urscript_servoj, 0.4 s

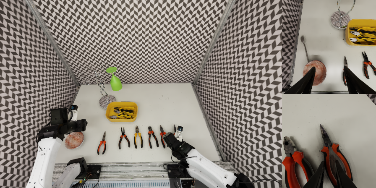R joints 37 43 13 -35 34 49, 181 -283 25, 60 -24 -76, -34 -94 3, 27. L joints 11 51 51 -56 7 9, 232 329 183, 57 1 -82, 1 -100 0, 67. Camera -106 -51 869, 64 0 -77, -1 -100 -1
servoj([0.6503, 0.7584, 0.2185, -0.6049, 0.5877, 0.8533]) # right
rq_move(183) # right
servoj([0.1908, 0.8833, 0.8946, -0.9811, 0.1151, 0.1516]) # left
rq_move(76) # left

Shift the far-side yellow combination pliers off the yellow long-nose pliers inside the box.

servoj([0.6332, 1.0232, 0.6037, -0.5995, 0.3736, 0.4083]) # right
rq_move(180) # right
